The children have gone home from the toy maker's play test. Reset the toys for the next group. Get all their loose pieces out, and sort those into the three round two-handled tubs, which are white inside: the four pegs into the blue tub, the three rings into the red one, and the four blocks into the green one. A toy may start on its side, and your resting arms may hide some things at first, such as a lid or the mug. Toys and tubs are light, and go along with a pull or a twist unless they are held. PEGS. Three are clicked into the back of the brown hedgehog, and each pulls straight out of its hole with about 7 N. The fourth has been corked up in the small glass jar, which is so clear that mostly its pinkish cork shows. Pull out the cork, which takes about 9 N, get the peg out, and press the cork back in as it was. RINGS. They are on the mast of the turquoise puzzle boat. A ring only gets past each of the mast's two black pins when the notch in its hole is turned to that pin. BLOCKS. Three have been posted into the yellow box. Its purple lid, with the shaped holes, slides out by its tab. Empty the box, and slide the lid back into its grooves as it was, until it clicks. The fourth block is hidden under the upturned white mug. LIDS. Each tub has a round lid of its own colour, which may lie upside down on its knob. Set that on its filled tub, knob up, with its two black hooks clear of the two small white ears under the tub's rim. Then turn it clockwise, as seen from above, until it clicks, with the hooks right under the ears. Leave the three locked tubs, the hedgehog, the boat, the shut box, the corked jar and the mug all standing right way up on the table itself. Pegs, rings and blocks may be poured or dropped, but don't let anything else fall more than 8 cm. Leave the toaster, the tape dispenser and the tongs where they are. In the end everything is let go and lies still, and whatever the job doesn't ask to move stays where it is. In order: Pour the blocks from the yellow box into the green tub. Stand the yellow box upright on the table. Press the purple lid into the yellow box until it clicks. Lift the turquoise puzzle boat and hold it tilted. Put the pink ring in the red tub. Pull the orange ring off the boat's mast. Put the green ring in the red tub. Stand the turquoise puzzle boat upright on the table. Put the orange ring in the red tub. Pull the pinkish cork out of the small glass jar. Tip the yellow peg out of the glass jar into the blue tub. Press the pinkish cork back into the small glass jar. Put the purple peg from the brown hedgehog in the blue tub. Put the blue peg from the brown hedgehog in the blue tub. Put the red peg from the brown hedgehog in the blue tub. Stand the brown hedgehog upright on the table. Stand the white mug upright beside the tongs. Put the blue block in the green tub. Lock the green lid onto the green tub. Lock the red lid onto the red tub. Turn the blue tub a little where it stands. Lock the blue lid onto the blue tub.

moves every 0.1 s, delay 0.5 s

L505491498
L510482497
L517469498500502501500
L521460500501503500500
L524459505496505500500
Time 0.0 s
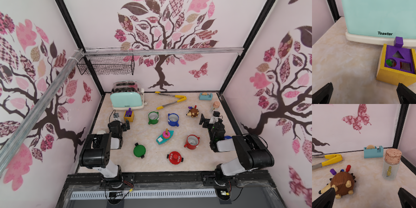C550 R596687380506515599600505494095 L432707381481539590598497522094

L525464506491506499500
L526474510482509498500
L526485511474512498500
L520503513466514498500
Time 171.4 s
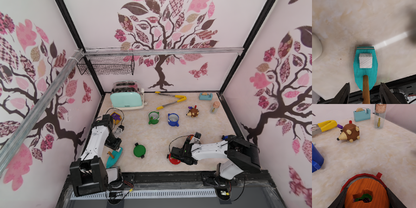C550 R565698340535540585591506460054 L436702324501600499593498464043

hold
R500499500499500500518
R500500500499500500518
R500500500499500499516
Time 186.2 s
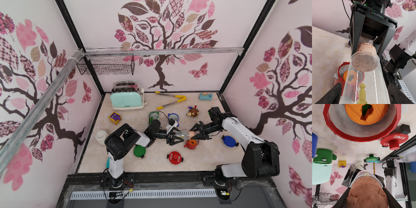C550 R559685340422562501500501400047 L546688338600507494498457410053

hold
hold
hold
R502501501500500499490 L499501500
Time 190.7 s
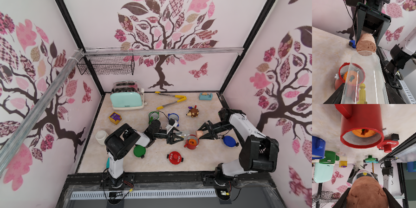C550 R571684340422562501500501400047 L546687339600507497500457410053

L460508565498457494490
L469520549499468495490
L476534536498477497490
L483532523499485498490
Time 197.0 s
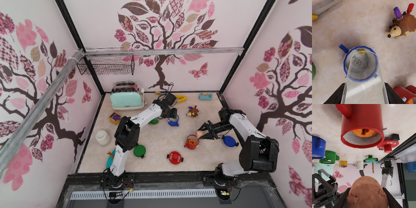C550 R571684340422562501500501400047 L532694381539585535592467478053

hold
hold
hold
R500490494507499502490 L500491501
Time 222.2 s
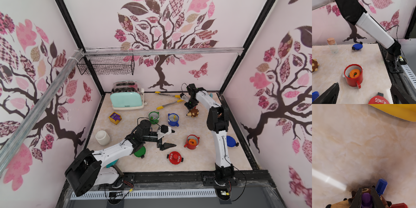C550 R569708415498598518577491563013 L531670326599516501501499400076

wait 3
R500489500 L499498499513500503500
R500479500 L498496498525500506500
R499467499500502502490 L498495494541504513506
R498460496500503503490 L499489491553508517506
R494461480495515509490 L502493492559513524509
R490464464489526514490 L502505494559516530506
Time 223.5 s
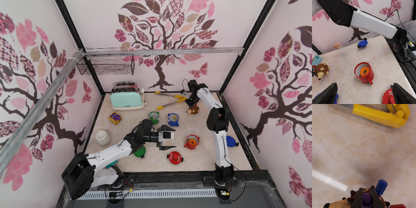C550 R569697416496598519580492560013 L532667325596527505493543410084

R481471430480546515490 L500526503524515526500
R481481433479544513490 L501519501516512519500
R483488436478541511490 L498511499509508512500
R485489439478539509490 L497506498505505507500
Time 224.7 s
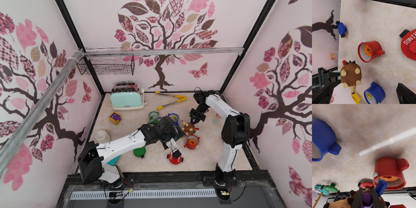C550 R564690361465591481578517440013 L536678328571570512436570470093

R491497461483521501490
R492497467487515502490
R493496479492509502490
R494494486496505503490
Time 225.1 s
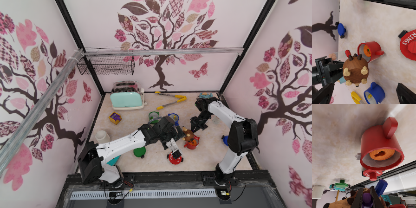C550 R563692344458586473553499415013 L536678328570570511435570470093

R495493491498502503490
R496494491499501503490
R496494491499501503490
R496494490499500503490
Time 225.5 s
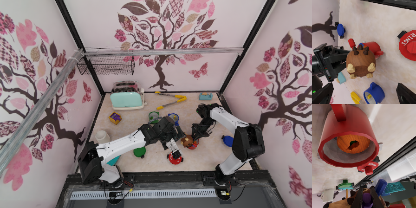C550 R562693335454583469537486408013 L536678328570570511435570470093

R497494492499500503490
R498496494
R499498495
R500499496
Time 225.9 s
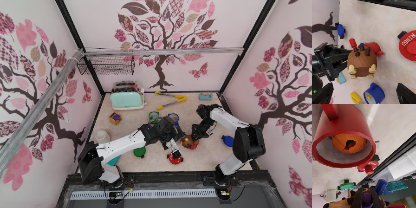C550 R562693335453583469535485407013 L536678327570570510435570470093

R501500497
R501500498
hold
hold
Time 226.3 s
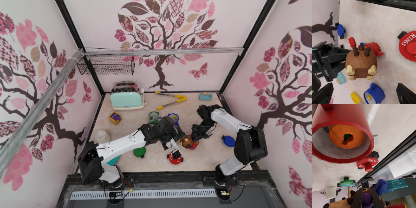C550 R561691334451582470535487407013 L536678327570570510435570470093

hold
hold
L509506503503498499500
L518512506506495498500
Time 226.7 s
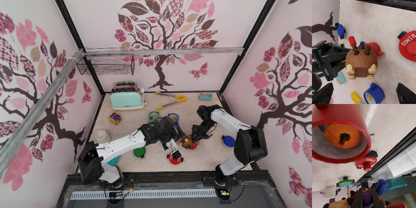C550 R561691333451581468535485407013 L536678327570570510435570470093

L524520509506495499500
L523528512504495501500
L519526514502496501500
L515520512502497500500
L509512509502497500500
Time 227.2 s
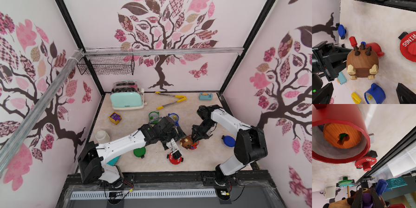C550 R561691333451581468535485407013 L539677327572568511436572472093

L505507507502497500500
L501506506
L500506505
L499507504
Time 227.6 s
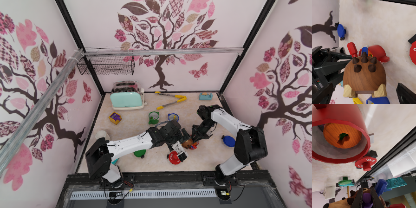C550 R561691333451581468535485408013 L546684329571569513436572472093

L499507504
L499508504
L498507502
L498505501
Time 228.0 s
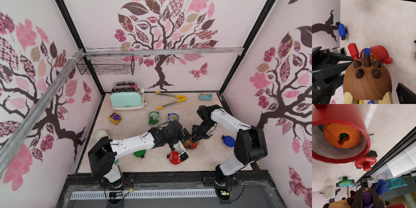C550 R561691333451581468535485408013 L547684329572568514437573473093

L499502500
hold
hold
L500500500500501500460
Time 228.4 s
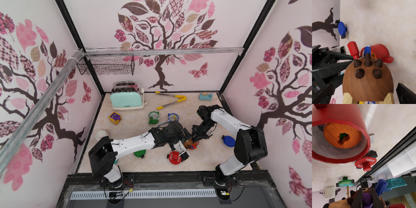C550 R561691333451581468535485408013 L547686330571568516437572472093

L500500500500501500460
L500500499500501500460
L500500499500501500460
L500500499500501500460
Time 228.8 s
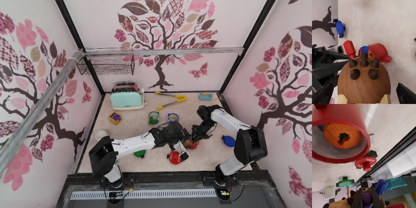C550 R561691333451581468535485408013 L547686330571569517437572472093

L500500499500501500460
hold
hold
hold
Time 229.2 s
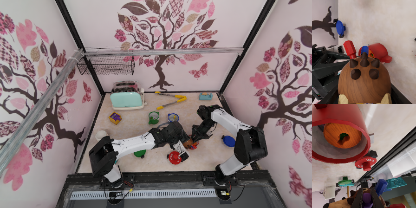C550 R561691333451581468535485408013 L547686330571569517437572472064

hold
R506504501501499496490 L498501499499500501490
R512507503501499492490 L495502499
R517510504502499490490 L493503499499499502490
R521512505503498489490 L492504498498499503490
R522513505503498489490 L491504498498499504490
R524514506503497489490 L491504497498499504490
R527514506502498490490 L491504497498499504490
R529514507502498491490 L492503498498499503490
R526512506501499494490 L494503498499500503490
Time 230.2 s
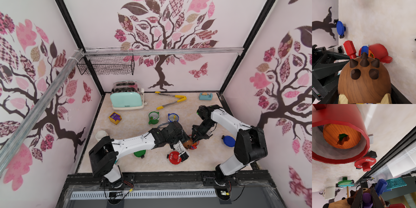C550 R561691333451581468535485408013 L547687330571568516437573472064

R514507504499499501490 L497500498
R507504500497499504490 L503493501501500498490
R504504500495500505490 L507490502502500496490
R502505499495500503490 L507489503502500495490
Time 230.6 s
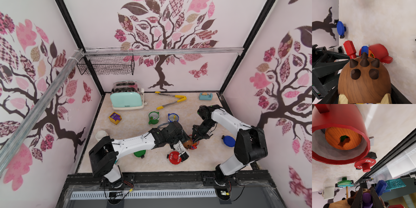C550 R565693334454584470536486408013 L547687330571569516436572472064

R501505499495500502490 L507489503502500496490
R500505499497500501490 L507489504502500495490
R501505500497500500490 L507489504502500495490
R501505500497501500490 L507488503502500495490
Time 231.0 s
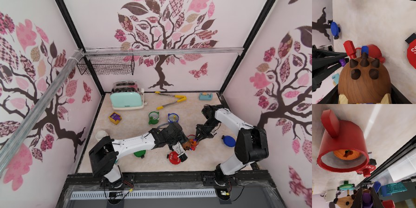C550 R569692335453583471536488407013 L545689329568572514434569471064

R501505500 L507488503502500495490
R501503500 L506489503502500496490
R500502500 L505490503502500497490
L504492501
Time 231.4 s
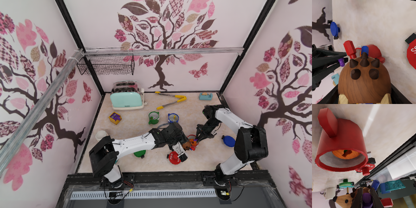C550 R569693335451582470536487408013 L545690329568572514434569471064

L503493501
L502493502
L502494502
L501495501
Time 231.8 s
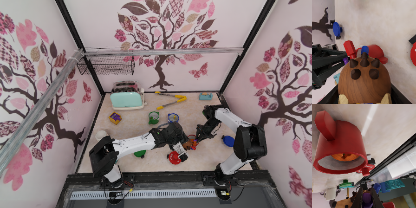C550 R569694335451581468536485408013 L546688330570570515435571472064

L500498500
hold
hold
R506502510504494494490
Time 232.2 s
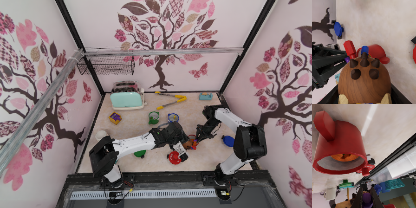C550 R569694335451581468536485408013 L547687330571569515436572472064

R512504519507488489490
R514503533512482483490
R514500541516477479490
R508498547518473477490
R505498550519471476490
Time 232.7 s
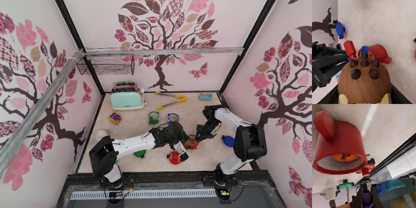C550 R569694335452581468536485408013 L547687330571569516436572472064

R499498552519471475490
R495497553520471475490
R488495555521472476490
R483493557522472476490
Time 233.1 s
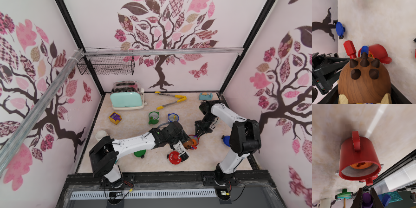C550 R570694347470591472550490414013 L547687330571569516436572472064

R477492557522474478490
R472492555522475479490
R470492549521478481490
R469492544519480483490
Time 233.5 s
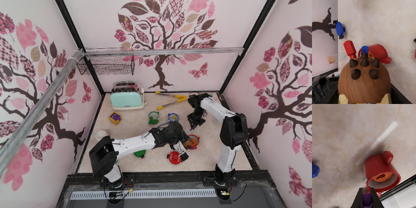C550 R565694363496599485571492430013 L547687330571569516436572472064

R469492539518483485490
R469493536517485486490
R472496528514488488490
R473499523512489490490
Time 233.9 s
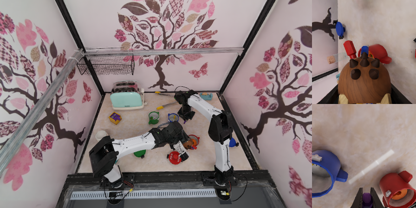C550 R553693378514599505585491448013 L547687330571569516436572472064

R484504516509493493490
R492506511507496495490
R498502510507498496490
R498500510507498497490
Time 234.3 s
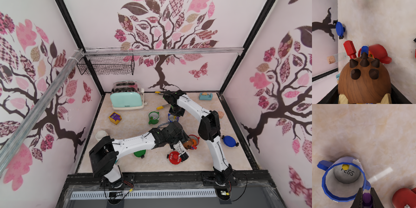C550 R541694388522595522591488461013 L547687330571569516436572472064

R498497510507498498490
R497495509506498498490
R497494509506498498490
R497493509506498498490
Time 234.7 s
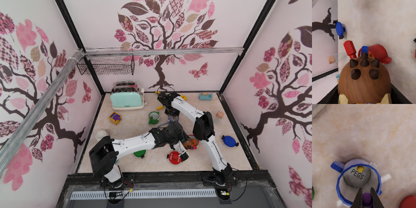C550 R537697389525594525592485465013 L547687330571569516436572472064

R496493508506499499490
R496494506505499500490
R497496504503499500490
R499498502
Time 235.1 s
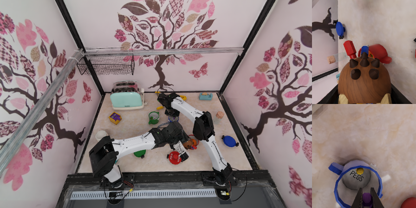C550 R538698390526593525592484465013 L547687330571569516436572473064

R500498501
hold
hold
hold
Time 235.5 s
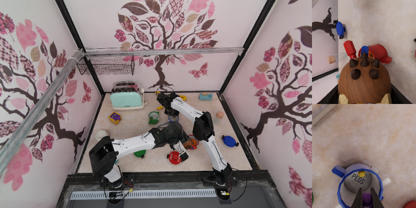C550 R537696391526592530593485466013 L547687330571569516436572473064

hold
hold
R500500499499500500522
R500500499499500500522
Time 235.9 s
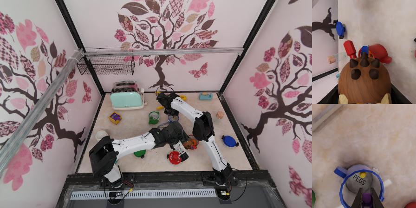C550 R536696392526591531593485466013 L547687330571569516436572473064

R501501499499500500518
R501503498
R501503497
R501503498
R501503498 L493498500490495497490
R501503498 L486496501481490493490
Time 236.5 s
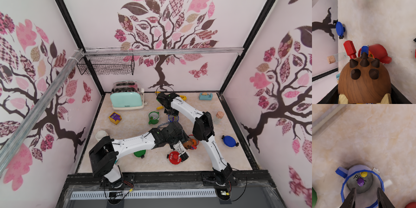C550 R536695392526591532593486466033 L547687330571569516436572472064

R501503499 L476494502472484490490
R501503499 L470492504467481488490
R500502499 L468490503463479486490
L468490500460479485490
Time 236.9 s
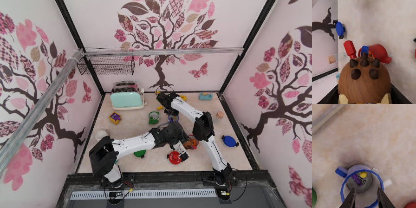C550 R536695392526591531593485466033 L547687330571569516437572472064

L466490497456479483490
L464490495453478482490
L460489493450478480490
L459487492448478479490
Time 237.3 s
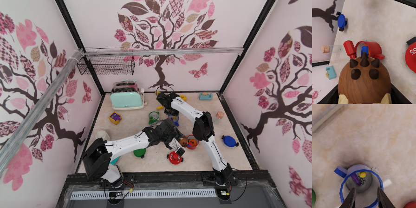C550 R537695392526591531593485466033 L537685332575565513452567443064

L464488491454481480490
L470490490460485482490
L479494490470490487490
L486496493477494490490
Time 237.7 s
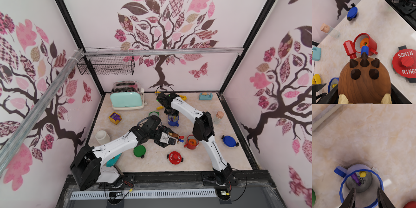C550 R536696391526592531593485466033 L523683333582557511482543412064

R500492499498497502500 L494497494485498493490
R499484497496494503500 L498499494489501495490
R498476488489478511500 L501500495493502497490
R496467479484463519500 L501499496495502497490
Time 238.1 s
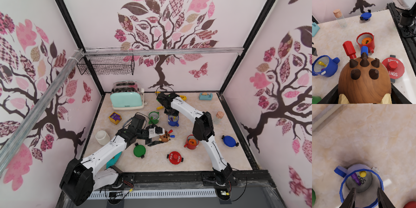C550 R536696391526592531593485466033 L511680333588546512509510401064

R501457468486449527500 L501500497495502498490
R501443464492442536500 L501500497496502498490
R497439459503437542500 L501500497496502498490
R490441457510434545500 L501501498497501499490
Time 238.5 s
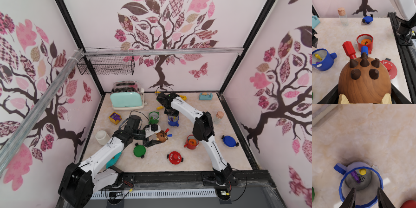C550 R535696390523594527595484473033 L509679332590543511513500401064

R486449453518434545500
R483453452524434545500 L500502500
R480457451531438545500 L500502501
R477456450536441545500
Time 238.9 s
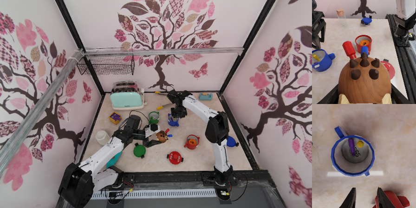C550 R542687377489599509598509520033 L509678331591541509511498401064

R472460451538447543500
R470464453539452540500
R467471460537461535500
R466476466535468531500
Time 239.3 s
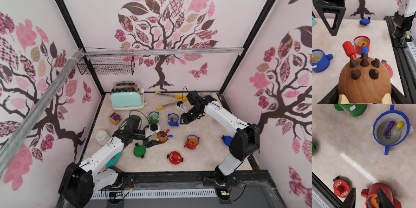C550 R545678358449586499562537569033 L510679331591541508511495401064

R469478477529476525500
R473478486524482520500
R481477497518489515500
R487479499513493511500
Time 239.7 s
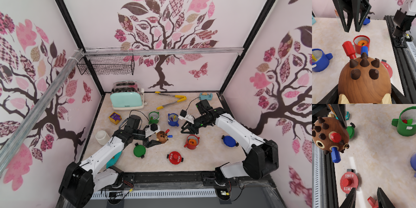C550 R540674341424565491512527595033 L510679331591541508511495401064

R492480499509495509500
R494482498507496508500
R495483497506496507500
R495483496506497507500
